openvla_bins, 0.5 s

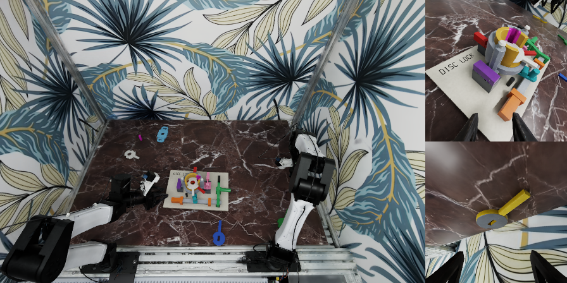R 418 162 922, 41 74 53, 55 -67 50, 77. L -211 223 865, 78 0 63, 56 44 -70, 38. Camera 890, 1 -62 -79

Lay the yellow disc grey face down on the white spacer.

128 128 128 128 128 128 215 128 128 128 128 128 128 106
